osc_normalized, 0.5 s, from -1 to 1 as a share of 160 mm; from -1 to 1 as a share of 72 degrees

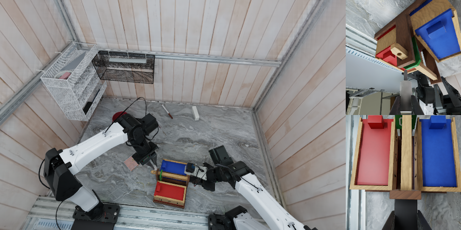R 148 -131 134, 5 59 -80, 99 -10 -2, 23. L 168 54 204, -29 -42 -86, 74 -67 7, 13. Camera -106 -41 880, 64 4 -77, 9 -100 2

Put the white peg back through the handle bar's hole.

[0.000, 0.000, 0.000, 0.000, 0.000, 0.000, 0.73, 0.001, 0.001, -0.001, 0.005, -0.001, -0.001, 1.00]
